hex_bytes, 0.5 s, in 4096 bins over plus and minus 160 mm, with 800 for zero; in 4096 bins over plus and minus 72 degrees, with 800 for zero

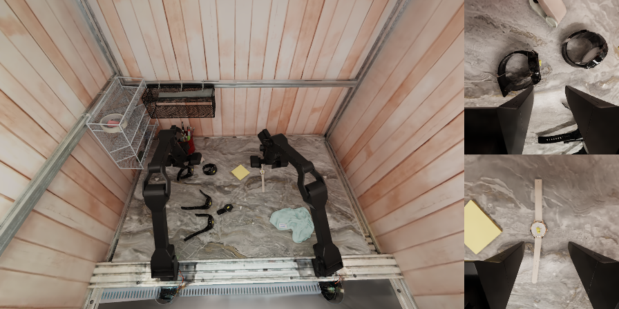R 181 828 576, -2 99 13, 100 1 3, 59. L -227 800 558, 24 97 3, 97 -23 -11, 40. Camera 892, 0 78 63, 100 0 0

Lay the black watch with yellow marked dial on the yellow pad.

647BF85058039047F802741DD968E9806873BC952F
